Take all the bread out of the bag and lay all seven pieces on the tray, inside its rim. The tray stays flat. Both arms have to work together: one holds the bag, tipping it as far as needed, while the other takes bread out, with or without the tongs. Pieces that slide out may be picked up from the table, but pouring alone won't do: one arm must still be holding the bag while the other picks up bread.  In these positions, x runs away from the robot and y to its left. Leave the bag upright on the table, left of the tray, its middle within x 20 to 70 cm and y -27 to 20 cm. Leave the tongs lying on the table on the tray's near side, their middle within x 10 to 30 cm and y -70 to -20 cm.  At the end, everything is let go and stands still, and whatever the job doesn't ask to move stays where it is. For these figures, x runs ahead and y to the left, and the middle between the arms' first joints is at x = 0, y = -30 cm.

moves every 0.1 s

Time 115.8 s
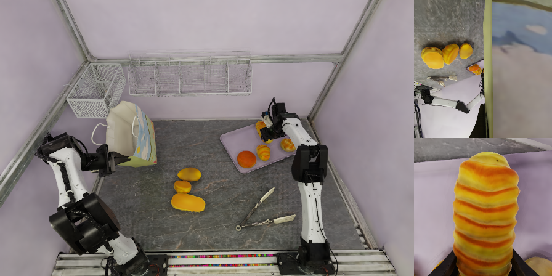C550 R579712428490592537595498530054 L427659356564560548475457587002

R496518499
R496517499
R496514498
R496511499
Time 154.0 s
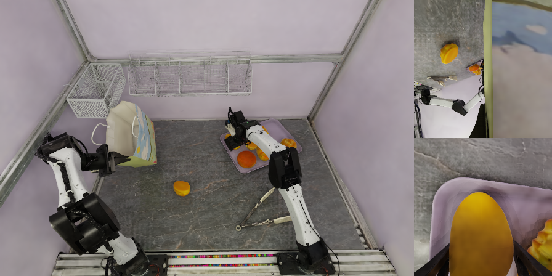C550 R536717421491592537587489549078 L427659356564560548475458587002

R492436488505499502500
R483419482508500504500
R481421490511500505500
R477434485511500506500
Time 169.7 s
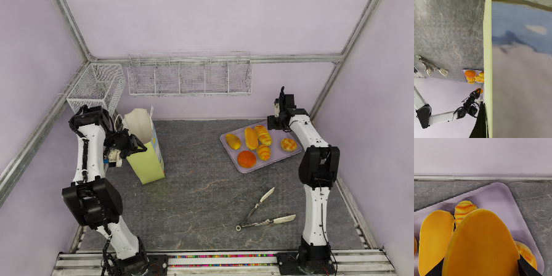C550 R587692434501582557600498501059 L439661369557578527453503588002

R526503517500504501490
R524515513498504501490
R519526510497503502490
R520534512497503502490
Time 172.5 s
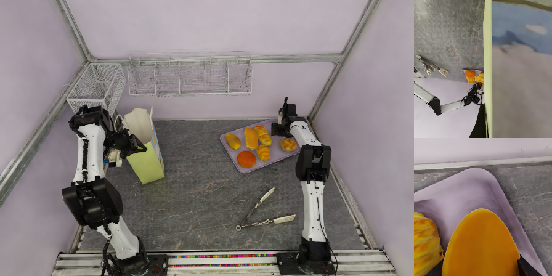C550 R598716441504585552600499495059 L439661369557578527453503588002

R500500499499500500520 L500500500500500500540
R500500499499500500520 L500500500500500500540
R500500499499500500517 L500500500500500500530
hold
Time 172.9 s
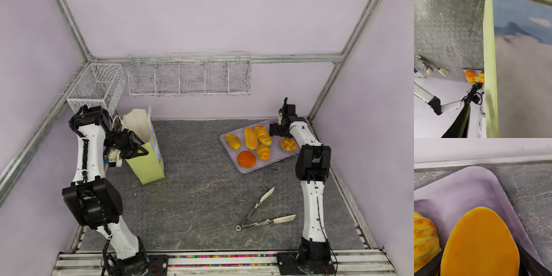C550 R598717441504586552600499495077 L439661369557578527453503588043

R500498500
R500497500
R500497501
R500497501
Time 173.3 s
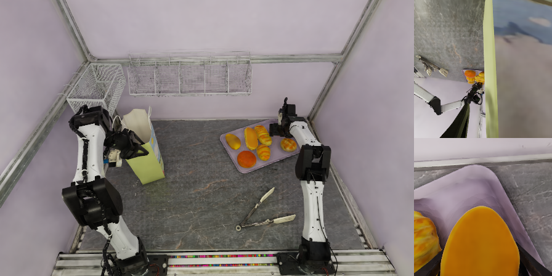C550 R598717441504586551600499495078 L439661369557578527453503588044

R500497501
hold
R500478500501500500500 L495487499505500503500
R500455500502500500500 L490473497511500505500
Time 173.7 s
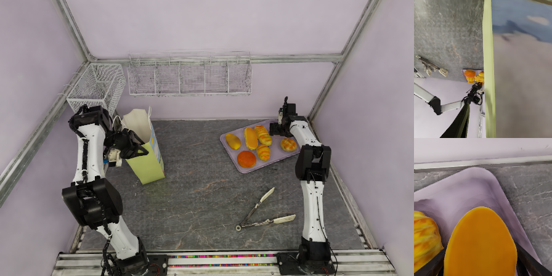C550 R598714441504586551600499495078 L439660369556578529454501589044

R499440488503500500500 L486462493516500508500
R498436474 L485455488519500510500
R497453456 L487460480518500510500
R497455453 L491468475517500510500
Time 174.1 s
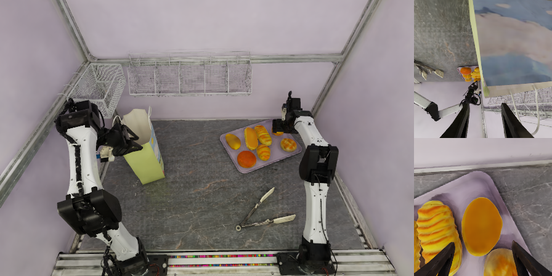C550 R598703433503587549600499495078 L436649367551575541454484587044

R498460457504500500500 L494480474514500509500
R499467474506500500500 L494490481510500507500
R500472482506500500500 L493494487510500507500
R499477484506500500500 L493496491509499507500
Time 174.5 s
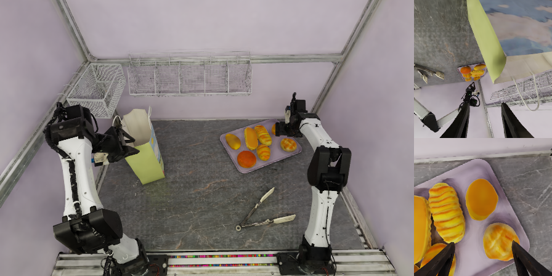C550 R597697423503587548600499495078 L436645359548574547456474586044

R499480480504500500500 L494497490508499506500
R498477482505500500500 L494494491509499506500
R499474488506500499500 L493495493508499506500
R499476490506500499500 L493497495507499506500
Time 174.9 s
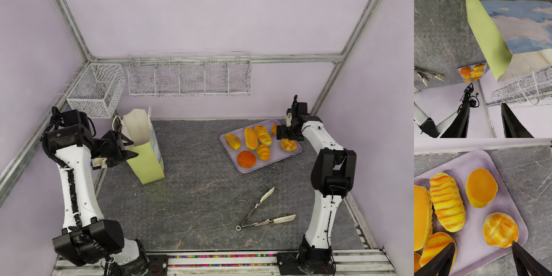C550 R597696417503588548600499495078 L436644356546573551456469584044

R500479490505500499500 L494497496507500505500
R500482489505500500500 L494497496506500505500
R500482489504500500500 L494497496506499505500
R500481489505500499500 L495497496506499505500
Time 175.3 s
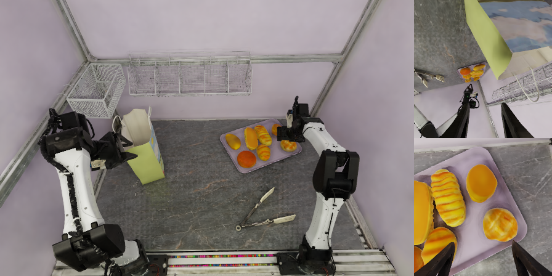C550 R597695415503588548600499495078 L436643354545572553457466584044

R500480493505500499500 L495498497506499504500
R500482494505500499500 L494497499505499504500
R500483497505500500500 L494498501504499503500
R500484497504500500500 L494499502504500503500
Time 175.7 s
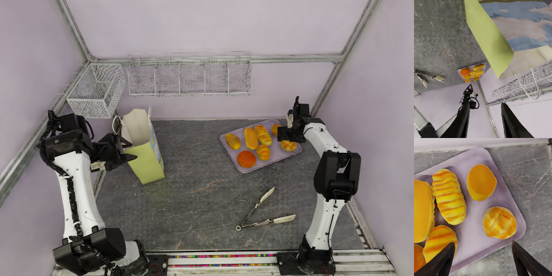C550 R597694414503588548600499495078 L436643353544572554457465583044

R500484497504500499500 L494499502504500503500
R500484497504500499500 L495498502504499503500
R501486498504500500500 L496499502503500503500
R500490499503500500500 L498498501502500502500
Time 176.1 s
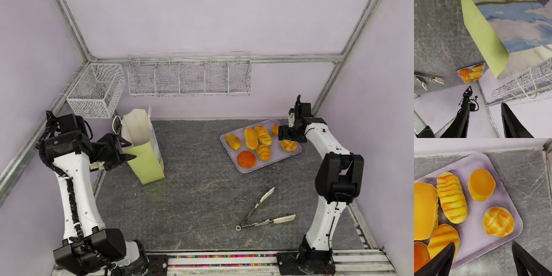C550 R597690413503586551600499495078 L435643354543571555457462582044

R500497500 L498499501
R500503500
R501504500
R501502500
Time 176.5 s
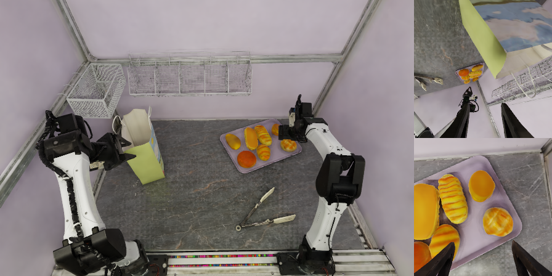C550 R597690413503586552600499495078 L435643354543571556458461582044

R500502501
R500502501
R500502501
R500502501
R500502501
